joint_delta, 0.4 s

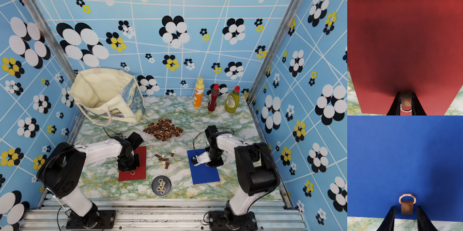R joints 12 97 52 -45 0 -89, 262 -250 20, -1 0 -100, 98 18 -1, 29. L joints -31 97 52 -45 0 -43, 231 166 19, -1 0 -100, 21 -98 0, 15. Camera -120 -60 886, 63 1 -77, 1 -100 -1

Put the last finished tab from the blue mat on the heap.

R501506502505500500501 L500500500500500500495
